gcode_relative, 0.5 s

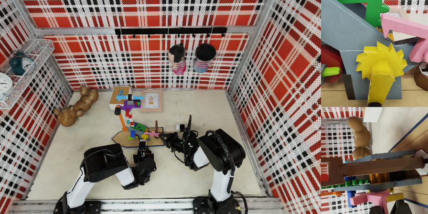R 321 -67 96, 56 81 -19, -10 -16 -98, 0. L 298 23 39, 98 4 -18, 4 -100 -1, 13. Camera -133 -64 879, 64 0 -77, -1 -100 -1

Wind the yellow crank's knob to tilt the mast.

T1 G91 G1 X0.1 Y0.2 Z0.5
T2 G91 G1 X-1.1 Y-6.0 Z-0.5 A-0.4 B-0.3 C0.2 S10.6
